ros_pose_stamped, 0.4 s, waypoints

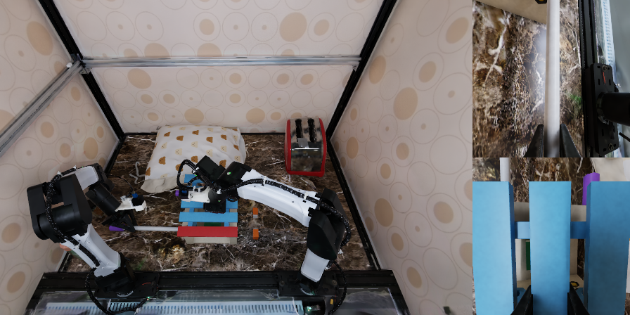R 219 31 179, 19 34 -92, 98 -2 20, 32. L 175 316 91, -38 -54 -75, -90 2 44, 14. Camera -151 -56 866, 64 -1 -76, -1 -100 0
right_pose: {position: {x: 0.2194, y: 0.0310, z: 0.1794}, orientation: {x: -0.687, y: -0.698, z: -0.195, w: 0.053}}
right_gripper: {position: 0.0319}
left_pose: {position: {x: 0.1750, y: 0.3157, z: 0.0908}, orientation: {x: 0.697, y: -0.624, z: 0.043, w: 0.351}}
left_gripper: {position: 0.0144}

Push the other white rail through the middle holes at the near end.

right_pose: {position: {x: 0.2194, y: 0.0307, z: 0.1793}, orientation: {x: -0.687, y: -0.698, z: -0.194, w: 0.052}}
right_gripper: {position: 0.0215}
left_pose: {position: {x: 0.1835, y: 0.3200, z: 0.0876}, orientation: {x: 0.698, y: -0.619, z: 0.052, w: 0.355}}
left_gripper: {position: 0.0000}
